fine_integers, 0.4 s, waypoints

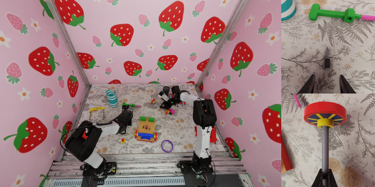R 439 -139 50, 13 61 -78, 73 -59 -34, 10. L 335 163 40, 69 -1 -73, 0 -100 2, 38. Camera -132 66 863, 67 -2 -74, -2 -100 1
43864,-13896,5014,-23500,-9683,-4980,967,33472,16301,4018,29027,88,11549,3826

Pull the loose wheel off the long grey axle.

44207,-13864,7686,-22891,-9786,-5768,0,33481,16335,4007,29064,155,11583,3874
